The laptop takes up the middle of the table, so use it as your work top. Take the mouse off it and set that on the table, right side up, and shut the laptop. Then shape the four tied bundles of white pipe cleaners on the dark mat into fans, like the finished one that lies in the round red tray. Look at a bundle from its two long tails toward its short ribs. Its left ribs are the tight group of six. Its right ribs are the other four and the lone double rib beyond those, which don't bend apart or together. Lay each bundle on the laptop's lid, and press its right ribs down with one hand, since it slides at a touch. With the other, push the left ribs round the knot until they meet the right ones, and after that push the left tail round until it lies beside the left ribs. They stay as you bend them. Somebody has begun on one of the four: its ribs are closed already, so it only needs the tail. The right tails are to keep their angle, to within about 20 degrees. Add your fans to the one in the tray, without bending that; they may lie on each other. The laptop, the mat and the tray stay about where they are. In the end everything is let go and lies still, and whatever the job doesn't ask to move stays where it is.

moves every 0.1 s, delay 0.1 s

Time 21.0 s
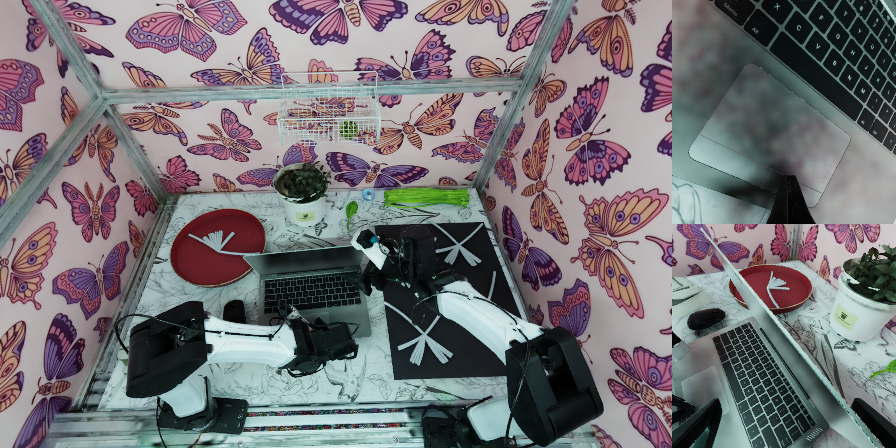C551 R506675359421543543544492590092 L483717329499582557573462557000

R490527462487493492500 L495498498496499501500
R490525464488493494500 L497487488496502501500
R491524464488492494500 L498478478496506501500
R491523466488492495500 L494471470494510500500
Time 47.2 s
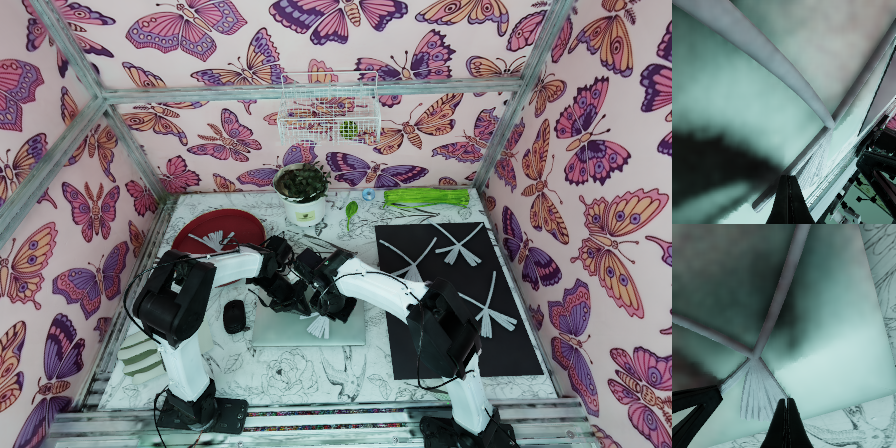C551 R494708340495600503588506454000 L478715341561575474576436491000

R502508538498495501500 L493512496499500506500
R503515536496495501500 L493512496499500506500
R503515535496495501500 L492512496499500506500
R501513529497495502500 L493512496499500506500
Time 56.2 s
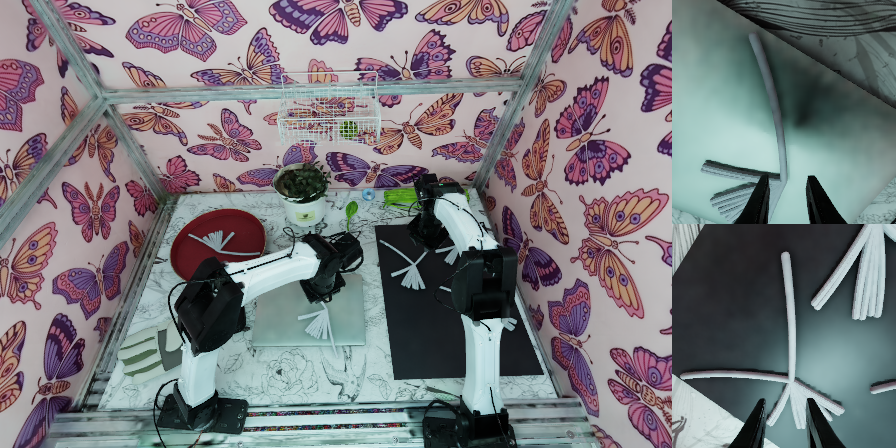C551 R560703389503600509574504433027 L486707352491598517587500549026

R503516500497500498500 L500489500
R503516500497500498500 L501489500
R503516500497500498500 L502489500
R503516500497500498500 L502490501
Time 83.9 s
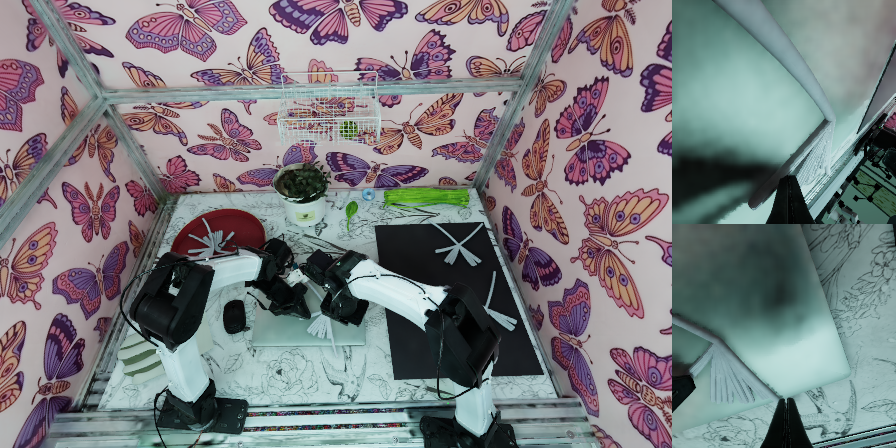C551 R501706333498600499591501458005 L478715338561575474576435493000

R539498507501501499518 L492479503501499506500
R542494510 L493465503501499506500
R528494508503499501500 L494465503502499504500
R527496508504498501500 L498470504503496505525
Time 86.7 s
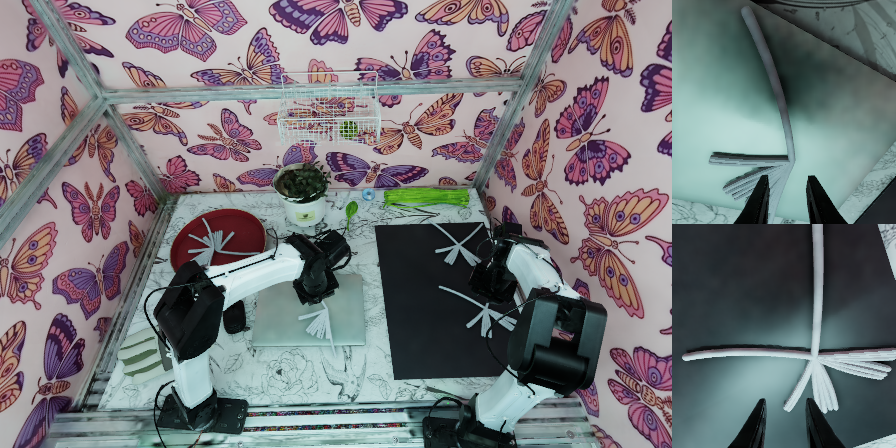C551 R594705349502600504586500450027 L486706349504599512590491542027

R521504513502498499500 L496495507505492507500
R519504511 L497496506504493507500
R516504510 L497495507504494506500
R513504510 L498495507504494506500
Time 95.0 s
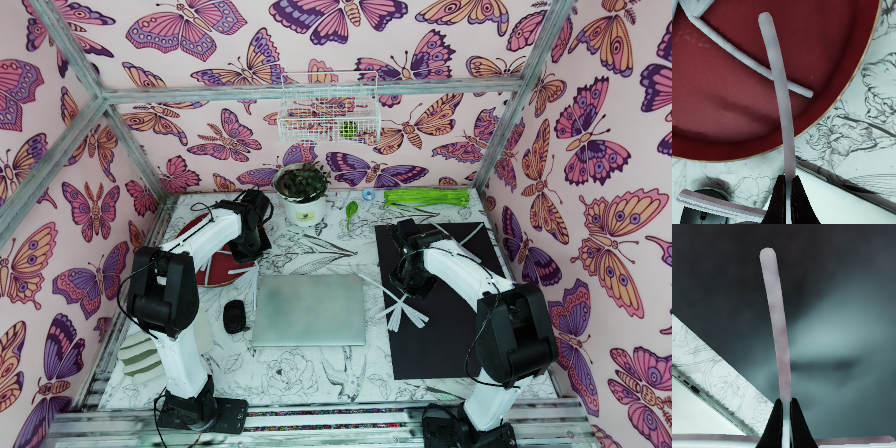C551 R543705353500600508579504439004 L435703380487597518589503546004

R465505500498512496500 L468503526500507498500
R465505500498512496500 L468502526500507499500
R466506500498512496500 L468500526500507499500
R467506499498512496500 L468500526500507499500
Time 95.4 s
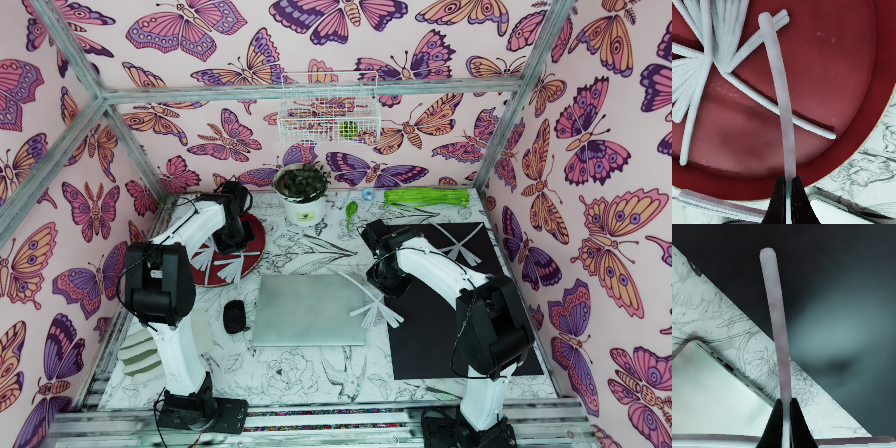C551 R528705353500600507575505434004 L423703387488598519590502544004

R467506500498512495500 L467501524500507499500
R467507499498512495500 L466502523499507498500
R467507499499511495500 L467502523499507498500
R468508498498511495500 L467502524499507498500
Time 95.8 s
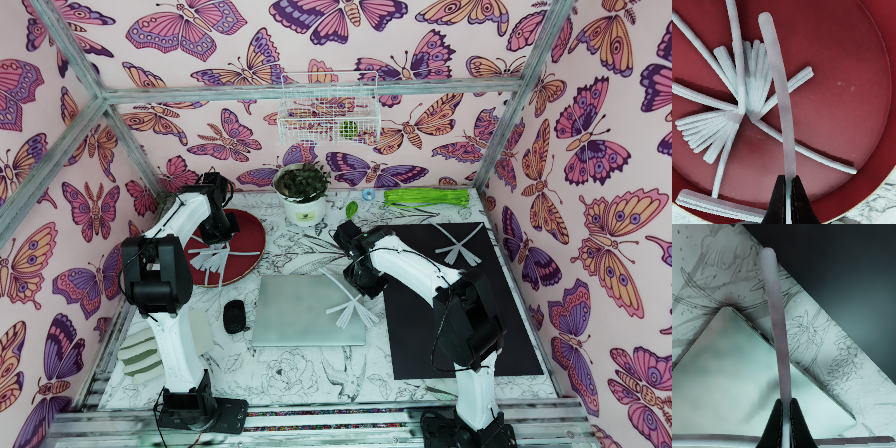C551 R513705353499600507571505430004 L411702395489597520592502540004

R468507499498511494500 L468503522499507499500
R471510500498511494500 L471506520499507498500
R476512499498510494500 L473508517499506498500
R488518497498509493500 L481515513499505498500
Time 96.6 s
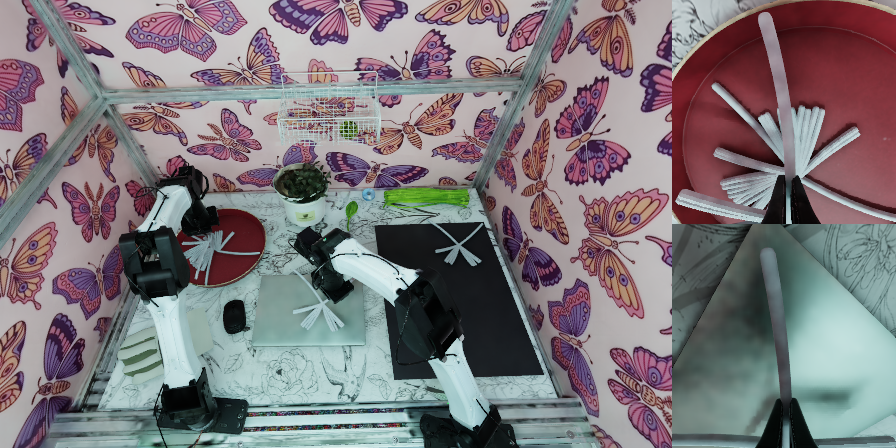C551 R494709352500600504564503424004 L395707404490598519594503534004

R507526503501503495500 L500526505
R507523503500503495500 L499518507
R507520503500503495500 L499514507
R508518503500503495517 L499512505501500498516
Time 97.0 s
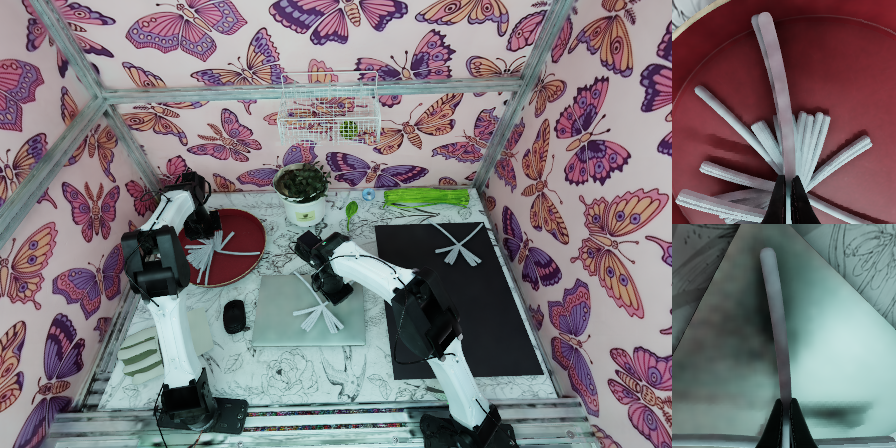C551 R494712352500600505564504423004 L395712404490598519594503533004

R508517502500503494517 L499512503500500498516
R509516501500503494511 L500511502500500498510
R509516501499503494500 L500510502
R509516501499503494500 L500510502
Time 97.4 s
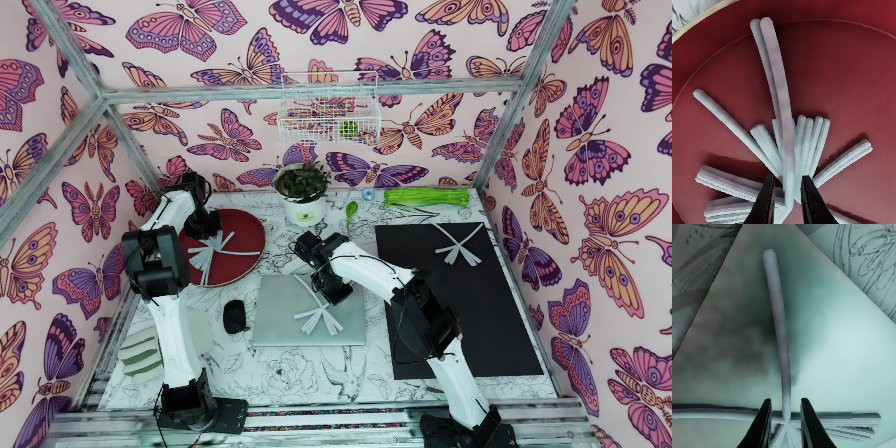C551 R494712353500600505564504423019 L395712405490598520594503533019

R508514500499502495500 L500509502
R507488500500502497500 L499487500
R504462500 L500463500
R504460499500498500495 L508460495499503497495
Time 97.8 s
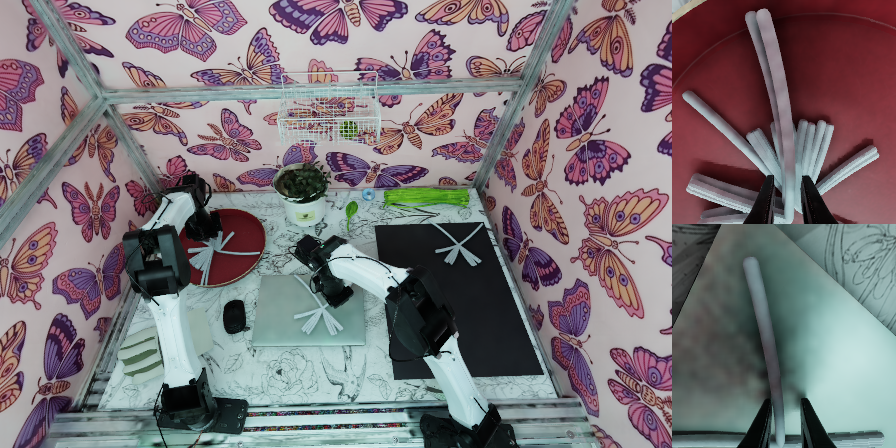C551 R496715352505600504562500422019 L395713405492598519594501533019

R504466498500495501495 L516467489499505495495
R508478491499492500493 L528484474495507493493
R509480490499490501494 L536485467494508492494
R509479489499489502495 L540477468497508491495
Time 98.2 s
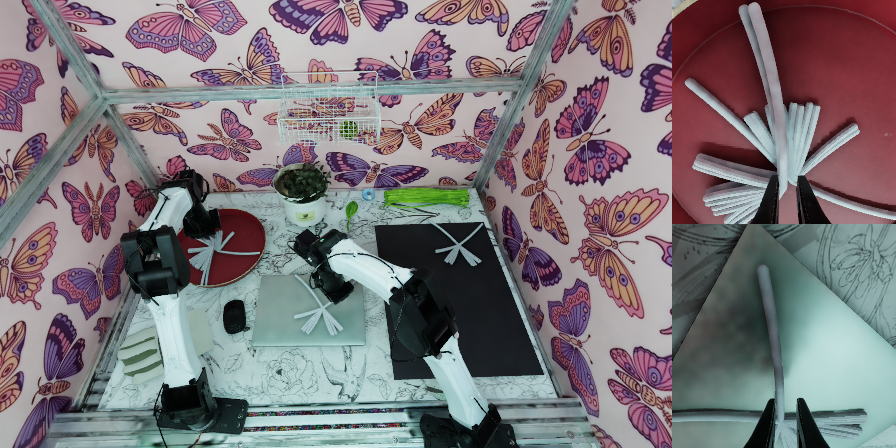C551 R496711352506600503564498423012 L398710402497599514595498531011

R507478490500489504495 L545471473501509491495
R505479491500489505495 L546471473502509491495
R504481492500489505495 L545474473501509491500
R502483493500489506500 L543477475501509491500
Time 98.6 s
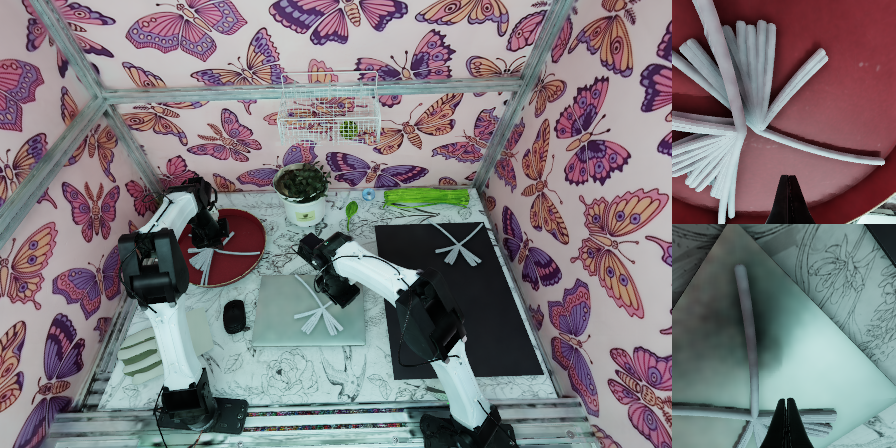C551 R500709348508600502570496429000 L409709391507599508597491524000

R501484493500488507500 L543480475500509490500
R501485492500488507500 L543481473500509490500
R500485493501488507506 L544481472500508490500
R500486494501489507500 L544481472501508490500
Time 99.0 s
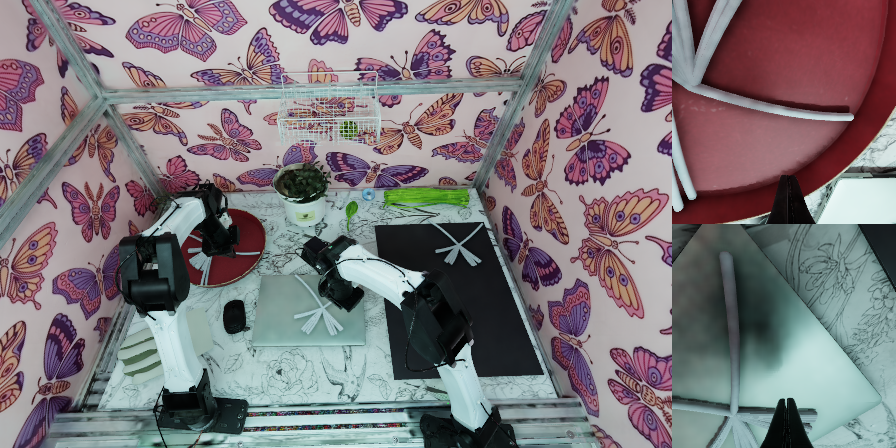C551 R502710345507600500577495436000 L421708383517599504597483518000

R500486494501489508500 L544481472501508490500
R499487495500489508500 L543482473501508489500
R499488494500489508500 L543483473500507489500
R497488495500488508500 L543484473500507489500
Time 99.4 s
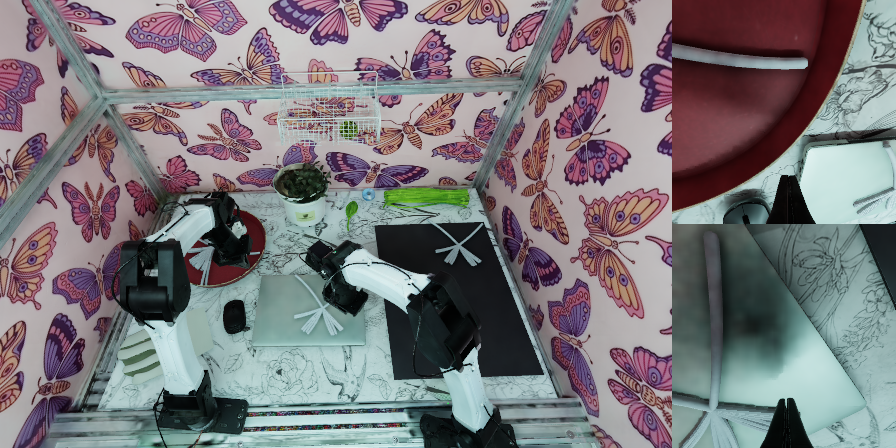C551 R504711342506600499582495443000 L433708374525597498596475510000

R498489495500489507500 L544484472500507489500
R497488497501489507500 L544485472499507489500
R497488498501489507500 L543485472499506489500
R496486499501491507500 L543486472499506489500
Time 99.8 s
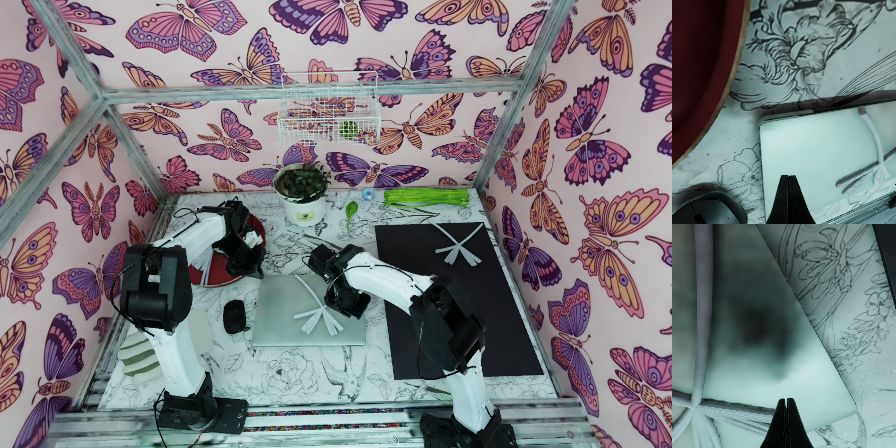C551 R505712340505600498587495451000 L445708365533594492594467503000

R495485501501494507500 L542487470499506488500
R494484502501496507500 L543487471499506488500
R495485501501497506500 L543487471499505488500
R495485501501497506500 L542487473499505488500
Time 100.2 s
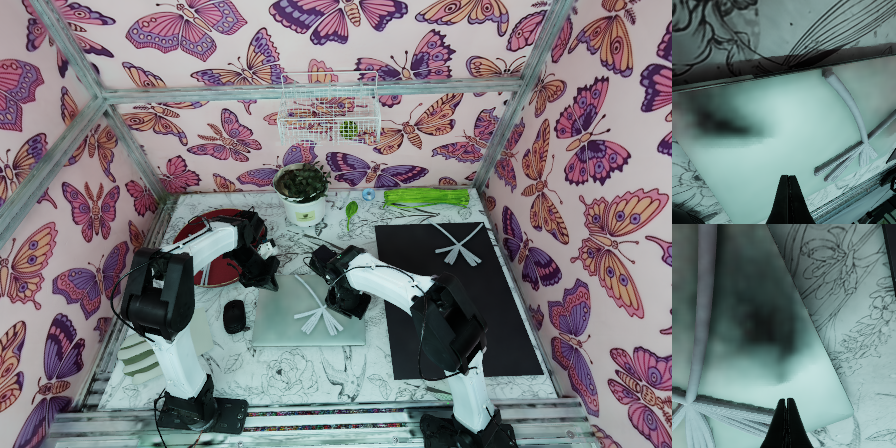C551 R505712340504600498589495455000 L456709356541590485591459498000

R495485501502498506500 L539488475499505489500
R496486502502498505500 L531487481499503490500
R497491501501499504500 L527487484499503491500
R499498500 L523486486499502491500
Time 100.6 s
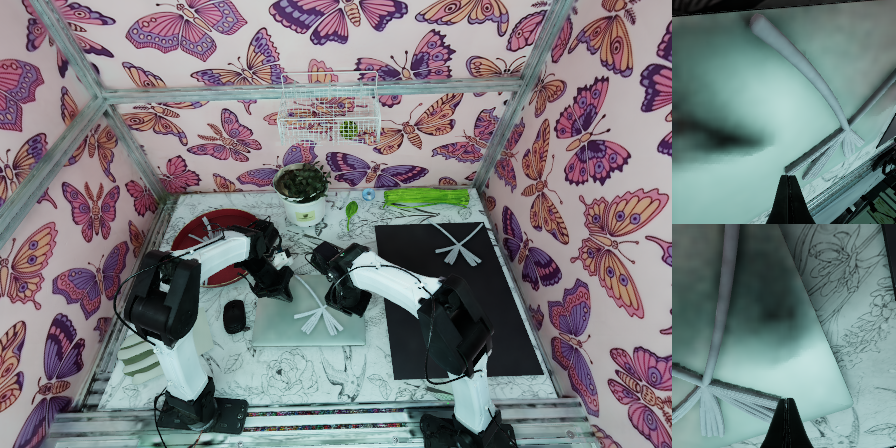C551 R504708340499600500590500457000 L466710348546586480587452494000

L522486486500502492500
R500502500 L519487487500502493500
R500502499 L515486490500502494500
R501502499 L514485492500502494500
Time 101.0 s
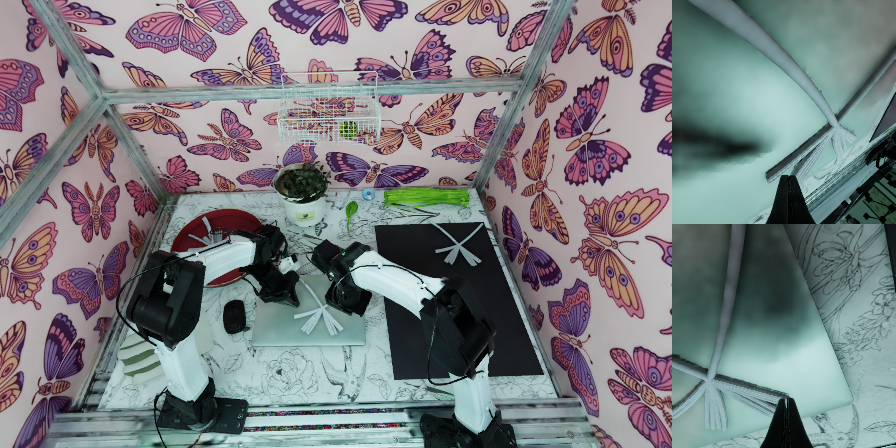C551 R504708340498600499590501457000 L470711345550584477585448493000

R501502500 L513486491500502494500
L514487490499503493500
L514488488499503493500
L514488489499503493500
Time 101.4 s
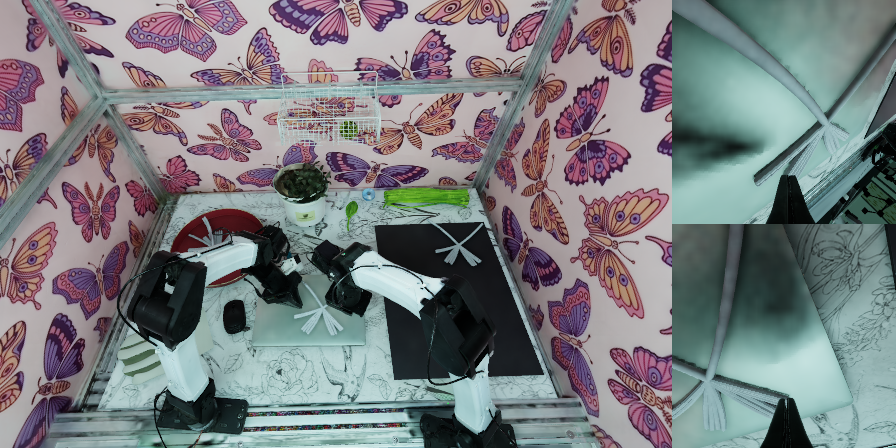C551 R504708340498600499590501457000 L473710344552582476583445492000

L511489490499503495500
L509489492500503496500
L507489493500502496500
L506489494500502497500
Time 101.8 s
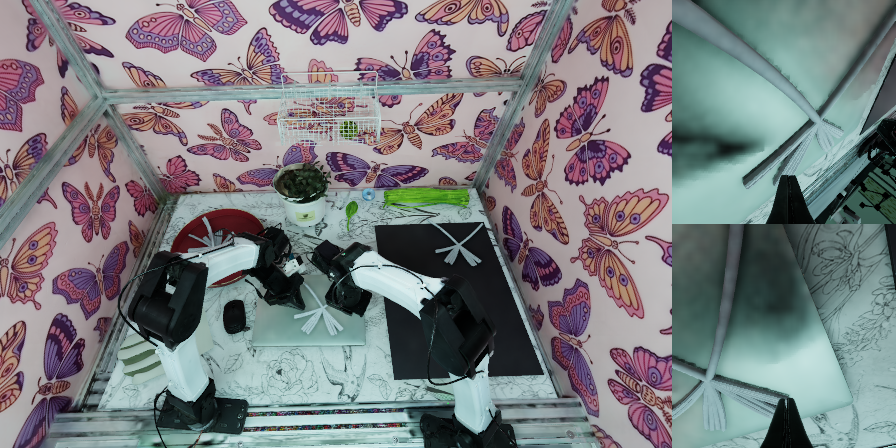C551 R504708340498600499590501457000 L474710343554580474581442492000

L506489494500502497500
L506490494500502497500
L505490495500502497500
L503491496
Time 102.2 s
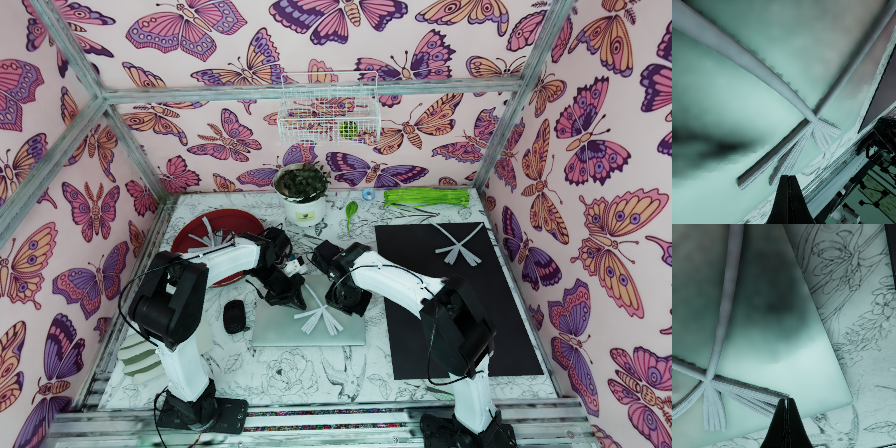C551 R504708340498600499590501457000 L475710342555579473580441492000

L501492498
L500495499
hold
hold
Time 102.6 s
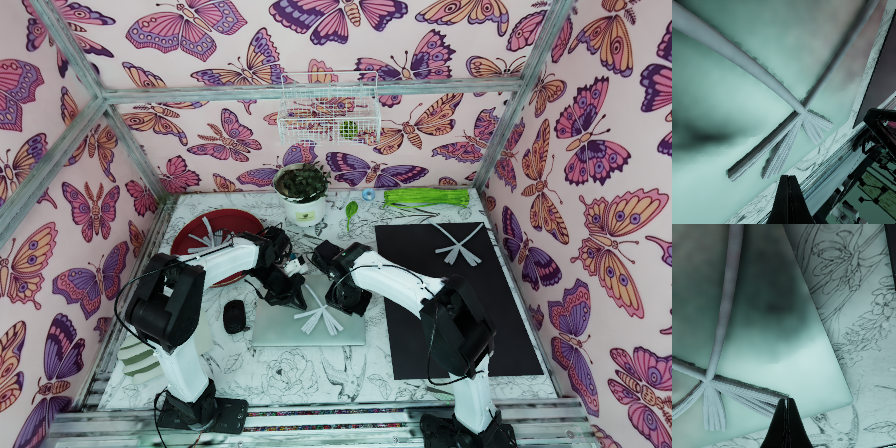C551 R504708340498600499590501457000 L476708341556578473579440491000

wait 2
R498503501 L497510501500498501500
R496506502500499499500 L494520500500497501500
R494508502500498499500 L494526500
R493509504 L495527501
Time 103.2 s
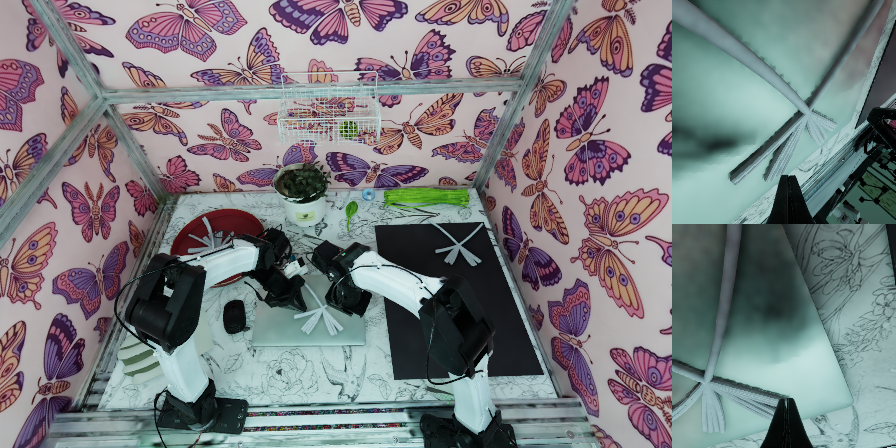C551 R504709340499600498590500457000 L475710340556578473579440491000

R494510505 L498525505
R494512504 L498526506
R495514503 L497525504
R497517501 L496521503
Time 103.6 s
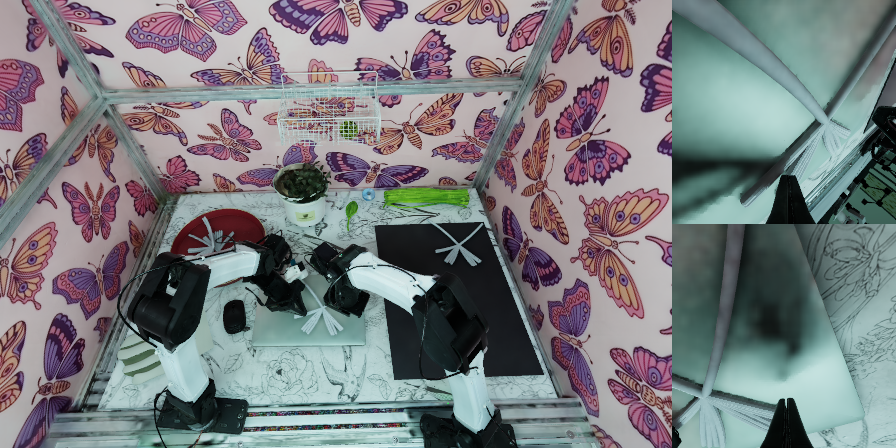C551 R502712341498600499590501457000 L475714340557578474579439490000

R499515497 L496516502
R499512495 L495516502499498502500
R496507492 L495515501498498502500
R494505489 L494515501498498503500
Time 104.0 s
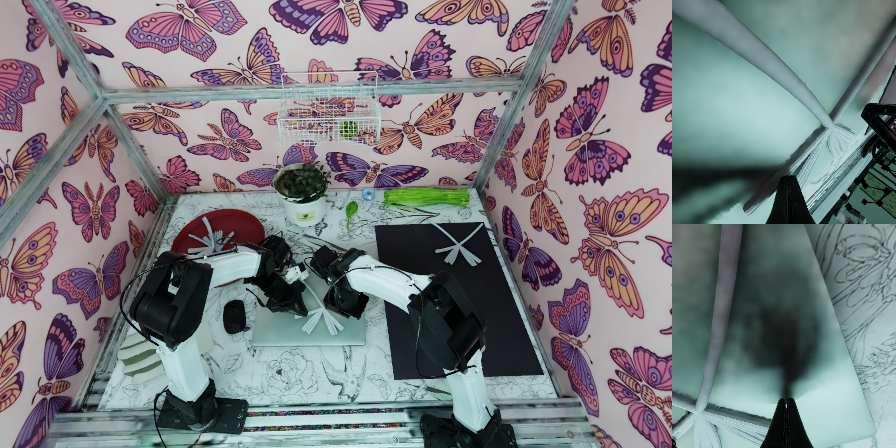C551 R502716341498600499590501457000 L476715340558578474578439490000

R489503483 L494515500498498503500
R485502480 L494515500498498503500
R481501480500499500500 L494515500498498503500
R480501481 L494514500498499504500
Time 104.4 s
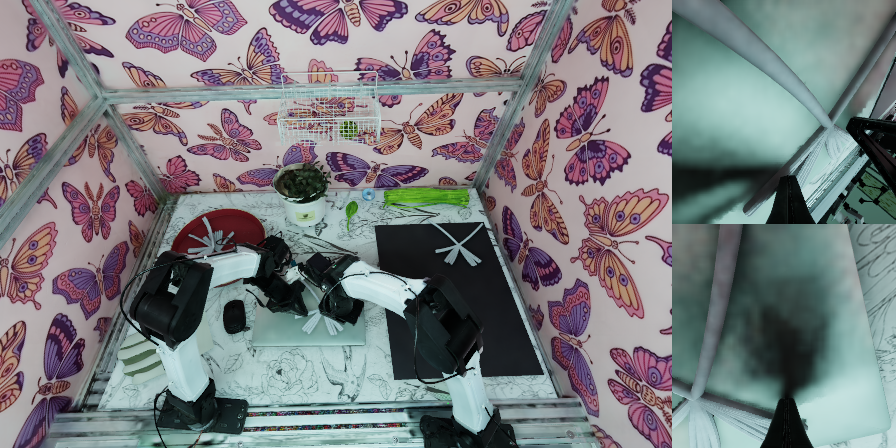C551 R498717337498600499591501459000 L476715340560576474577437491000

R478502485 L494514500499499505500
R475502488 L494514500500499506500
R477502492 L494514500500500506500
R482502493 L494514500500500506500
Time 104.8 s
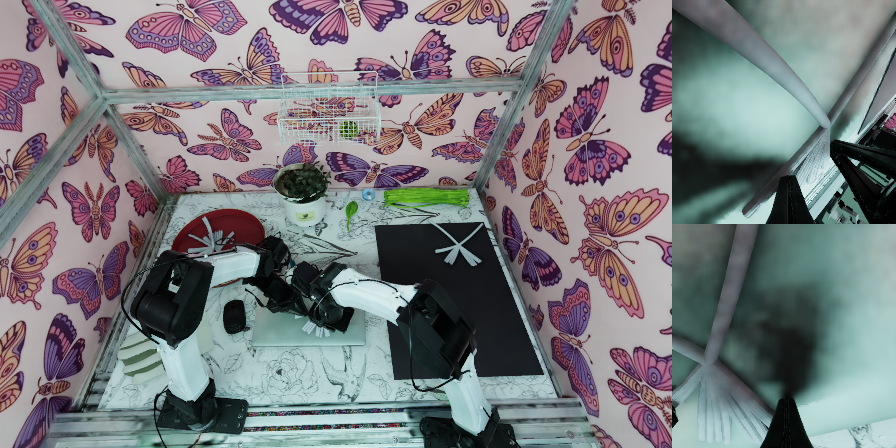C551 R492717333498600500592502460000 L476715340561575474576435492000

R491501494 L493514500500500506500
R494499495 L493514500500500507500
R500487497 L493514500500500507500
R505474499 L493514500500500507500
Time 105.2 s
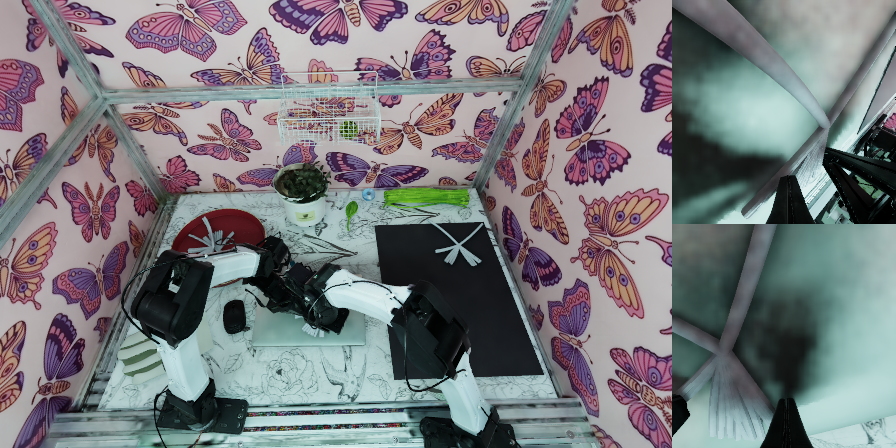C551 R490717333499600500591501459000 L476715340561574474576435493000

R506474511 L493514500500500507500
R506476522501500502500 L493514500500500507500
R506480534502499504500 L493514500500500507500
R507487538501498504500 L493514500500500507500
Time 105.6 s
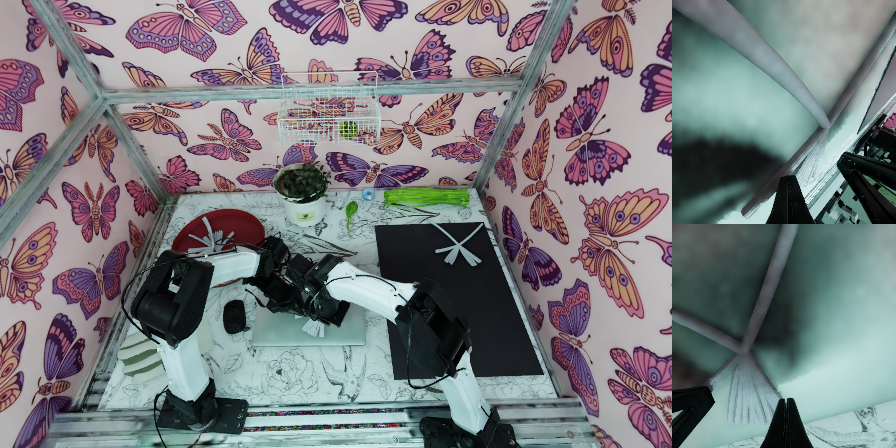C551 R490711337497600501590503457000 L476715340561574474576435493000

R506494539500497503500 L493514500500500507500
R504499538499496502500 L493514500500500507500
R503502537499496502500 L493514500500500507500
R503502536499495502500 L493514500500500507500
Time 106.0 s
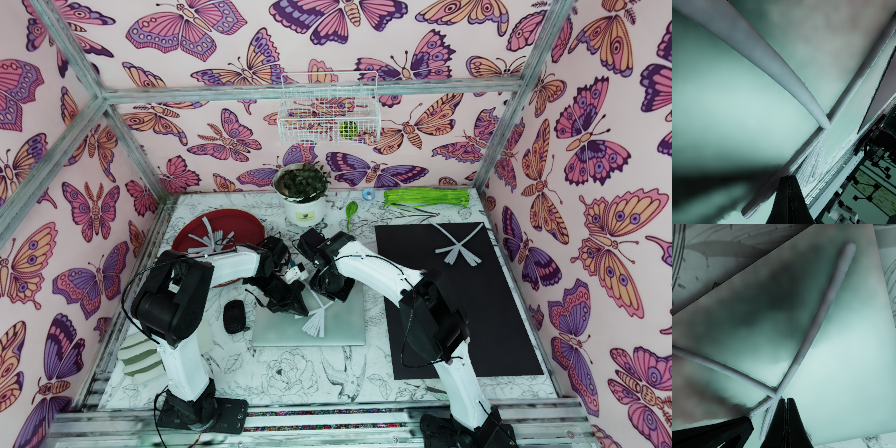C551 R493709353493600504589508456000 L476715340561574474576435493000

R502501529499495503500 L493514500500500507500
R501501522499495503500 L493514500500500507500
R502509508498496502500 L493514500500500507500
R501517500498496501500 L493514500500500507500
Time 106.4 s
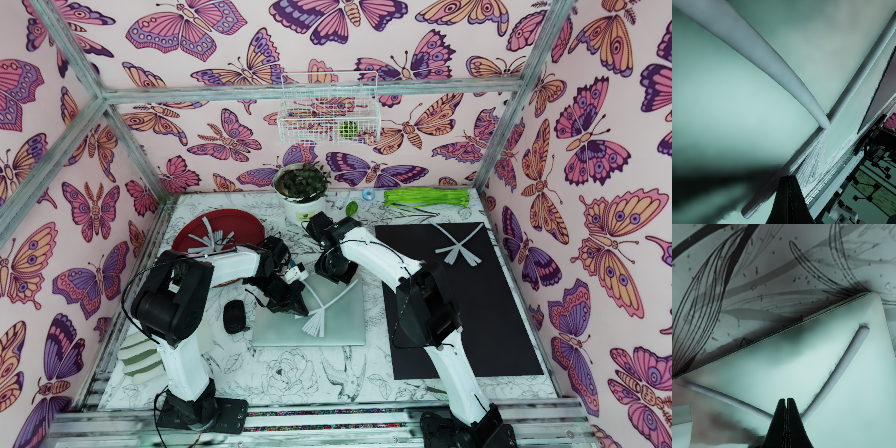C551 R495710364490599506589512456000 L476715340561574474576435493000

R499521495498496500500 L493514500500500507500
R499522495498497500500 L493514500500500507500
R498515498 L493514500500500507500
R499511498 L493514500500500507500
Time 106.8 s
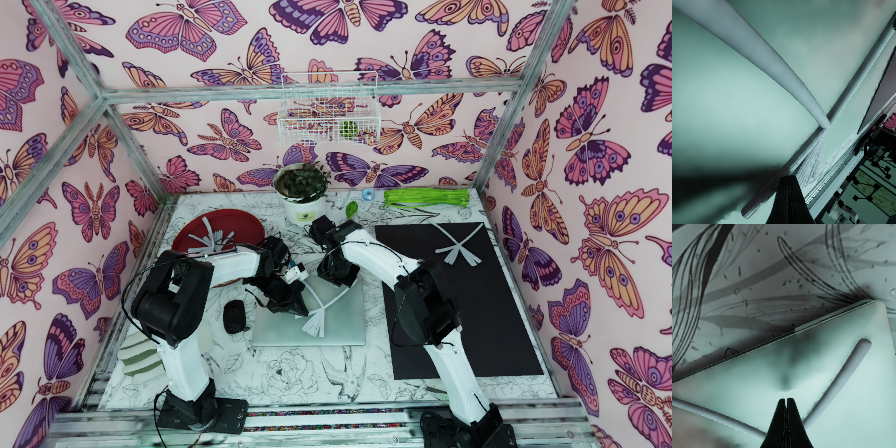C551 R496714364491600504590510457000 L476715340561574474576435493000

R503508495499498500500 L493514500500500507500
R507506493 L493514500500500507500
R513502487499498499500 L493514500500500507500
R518501480498498497500 L493514500500500507500
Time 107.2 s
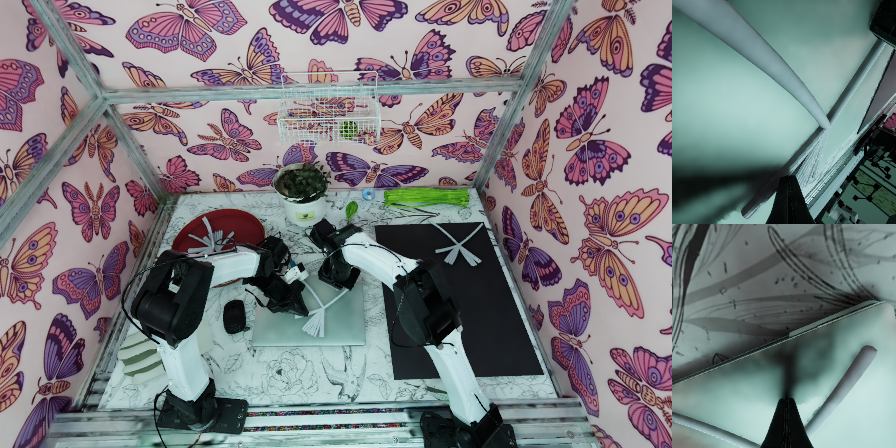C551 R496717363491600504590510458000 L476715340561574474576435493000

R521501473496498495500 L493514500500500507500
R521501469496498494500 L493514500500500507500
R518501466496498494500 L493514500500500507500
R516501464496498493500 L493514500500500507500
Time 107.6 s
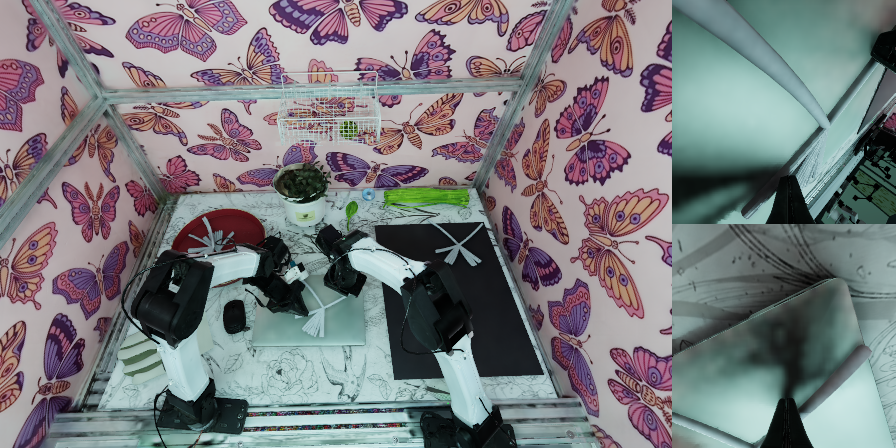C551 R501717357492600503590508458000 L476715340561574474576435493000

R509501462497499494500 L492514500500500507500
R504501460497499495500 L493514500500500507500
R498501460497500496500 L493514500500500507500
R494501462498500497500 L493514500500500507500
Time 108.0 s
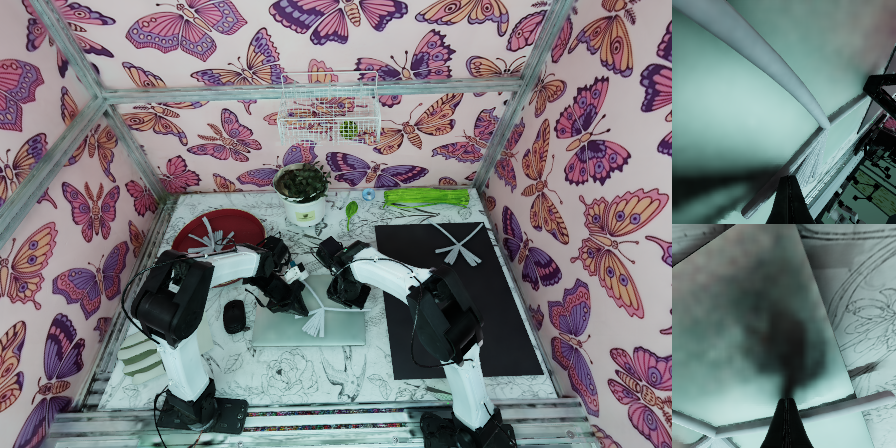C551 R504717347497600501591503459000 L476715340561574474576435493000

R488501464 L493514500500500507500
R485501465 L493514500500500507500
R481501469 L493514500500500507500
R478502472 L492514500500500507500
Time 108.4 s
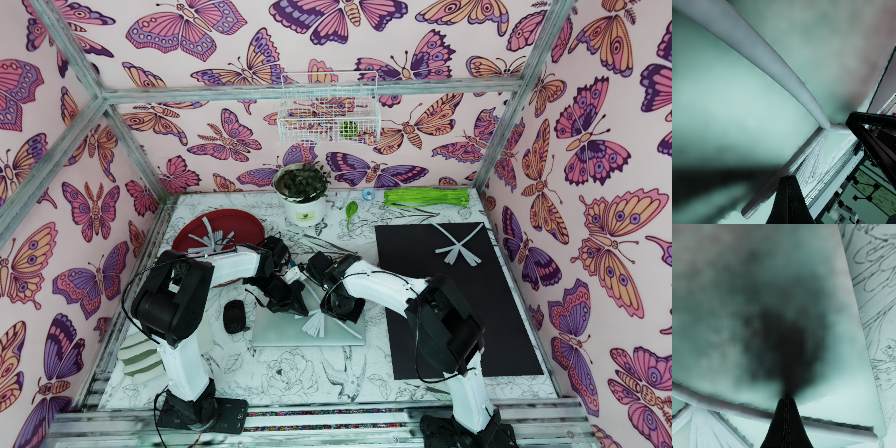C551 R499717338499600501592502460000 L476715340561574474576435493000

R481502478 L493514500500500507500
R485502484498502500500 L493514500500500507500
R491500492498502500500 L493514500500500507500
R495499495 L493514500500500507500
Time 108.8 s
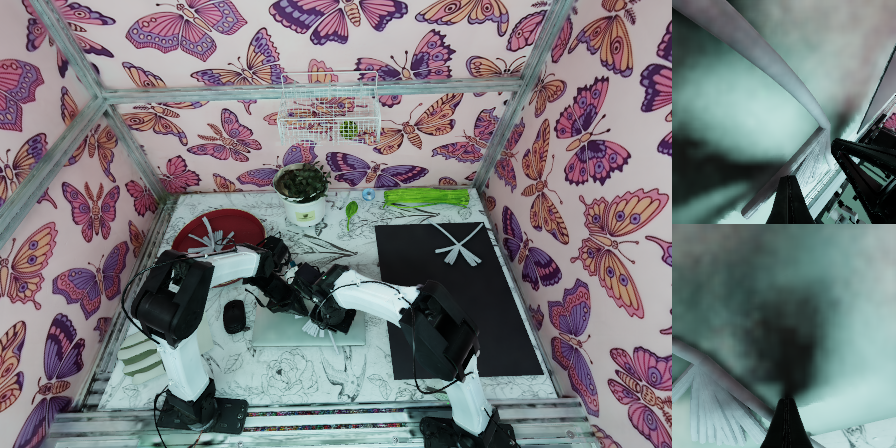C551 R494717333499600501592502460000 L476715340561574474576435493000

R503494498 L493514500500500507500
R510488500 L493514500500500507500
R509489500 L493514500500500507500
R509482501 L493514500500500507500
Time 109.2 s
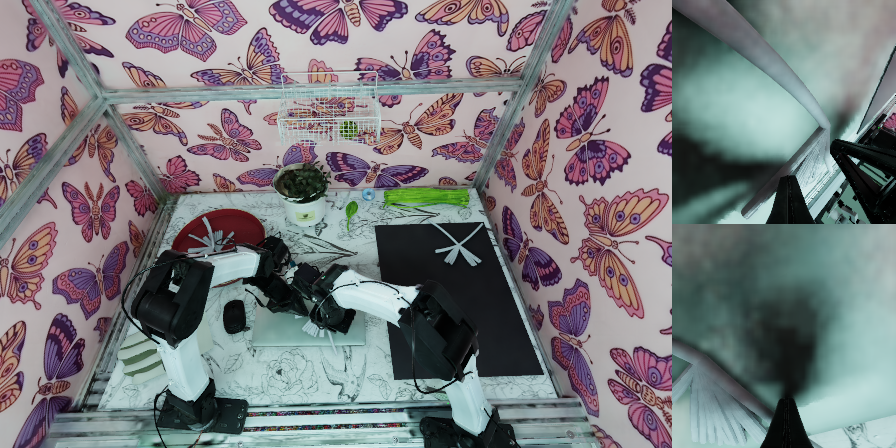C551 R495717333499600500591501459000 L476715340561574474576435493000

R507477500 L493514500500500507500
R506473501 L493514500500500507500
R504471501500498502500 L493514500500500507500
R503473501500498503500 L493514500500500507500
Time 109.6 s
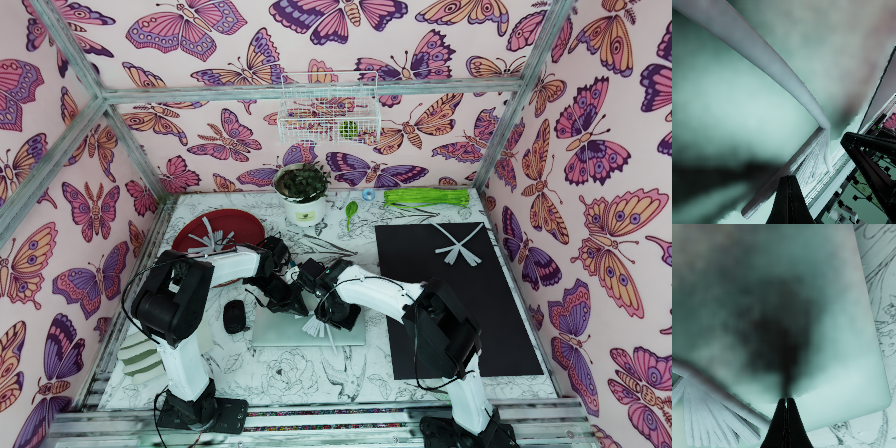C551 R498715334501600499590498457000 L476715340561574474576435493000

R503475499500498502500 L492514500500500507500
R503477499 L493514500500500507500
R503477499 L493514500500500507500
R502476500501498503500 L493514500500500507500
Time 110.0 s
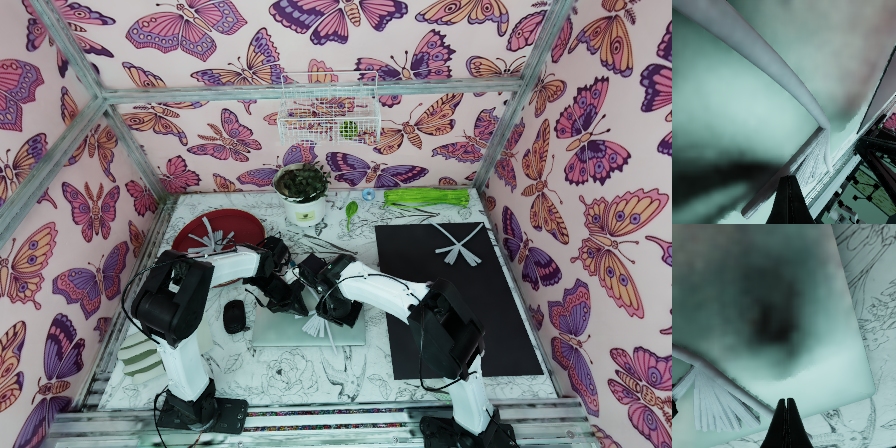C551 R499712334501600498591498458000 L476715340561574473576435493000

R502479499501498503500 L493514500500500507500
R500481499501498503500 L493514500500500507500
R499484498501498502500 L493514500500500507500
R499485498 L493514500500500507500
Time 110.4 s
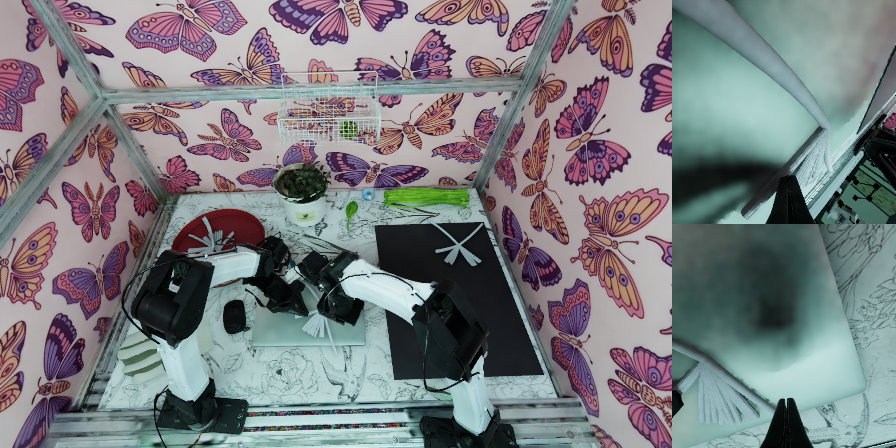C551 R499710335501600499591499458000 L476715340561574473576435493000

R499485499 L493514500500500507500
R499485500 L492514500500500507500
R498487500 L493514500500500507500
R499491499 L493514500500500507500
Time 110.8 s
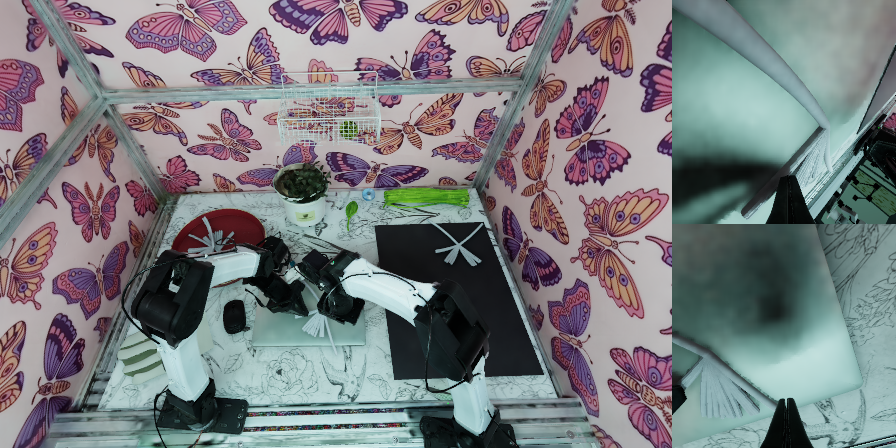C551 R499707335500600499591500458000 L476715340561574473576435493000

R500497499 L493514500500500507500
R501501499 L493514500500500507500
R500502499 L493514500500500507500
L493514500500500507500
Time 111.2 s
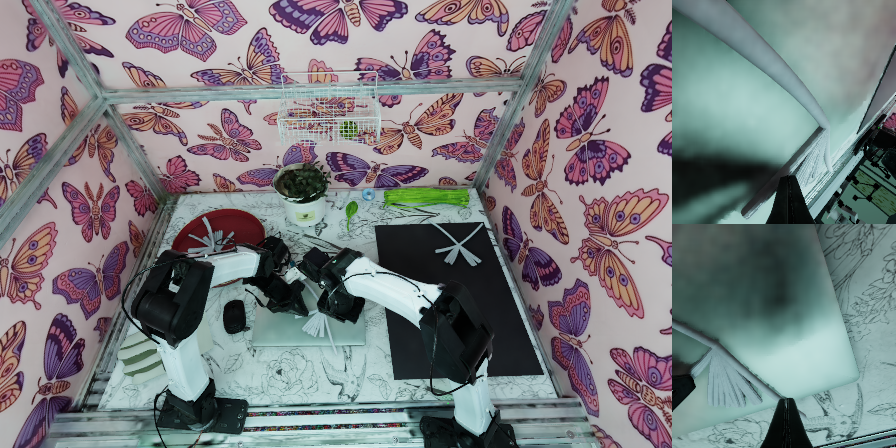C551 R499705335499600500591501459000 L476715340561574473576435493000

L493514500500500507500
L493514500500500507500
L493514500500500507500
L493514500500500507500
L493514500500500507500
L493514500500500507500
L493514500500500507500
R508501506501502499525 L492504500500500507500
R516500511502504498525 L492494500500500507500
R526499517503504497518 L493479500501500507500
R534498522504504497500 L493465500501500507500
R527497518504502497500 L495465501502500505500
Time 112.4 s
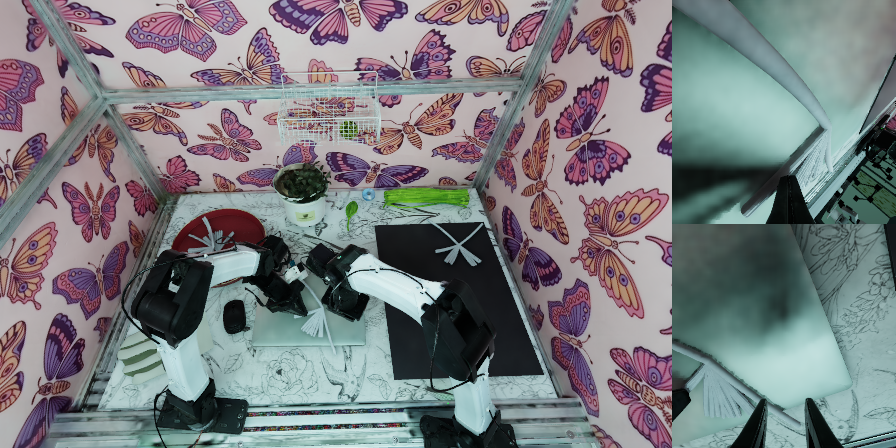C551 R504706338500600499590500455026 L475714340559576473578438493000

R527495520505502497500 L499468502503497504525
R529495522506501497500 L500477501503494506525
R535495525506502496500 L501482502503491508518
R540495528507503496500 L504482503504491508500
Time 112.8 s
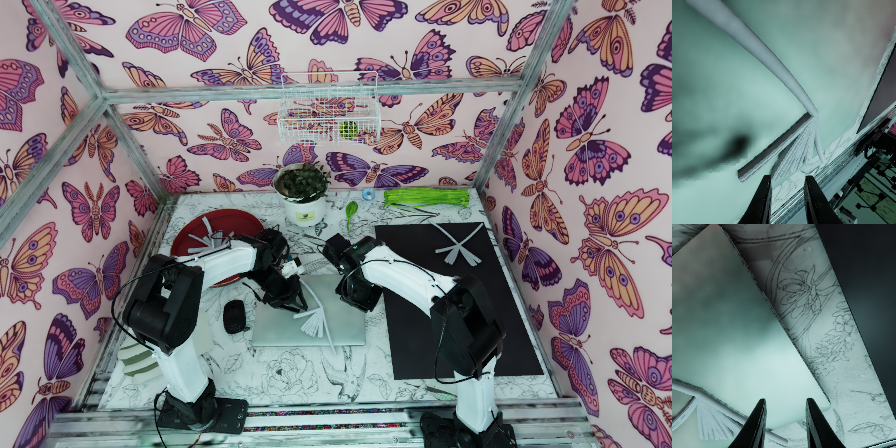C551 R512705344502600501587499451027 L474709341555580476582442495024

R540495529507503495500 L505483505505490508500
R539496527507502495500 L505484507506490508500
R538496527507501495500 L505484509506489508500
R538496527507501495500 L505483509507489508500
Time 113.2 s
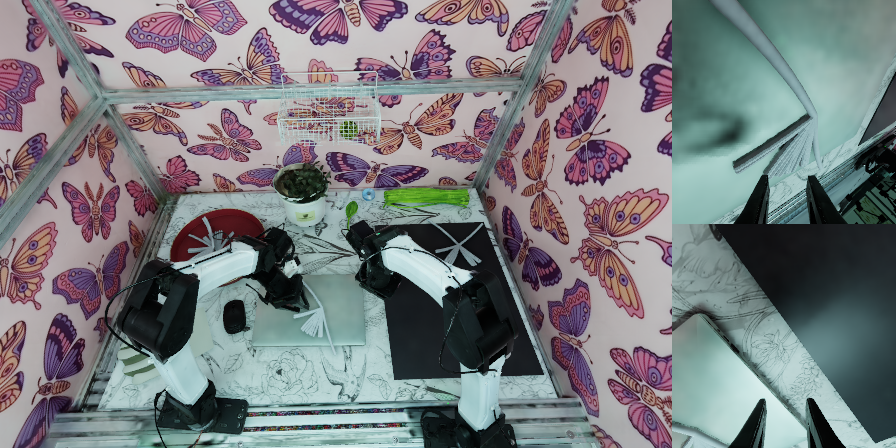C551 R525705353505600505584498446027 L475708341549585481587450501027

R538496528507502495500 L505483510507489508500
R538496528507502495500 L506481512508489508500
R538496529507502495500 L507480513508488508500
R537496531507502495500 L507480515509488507500
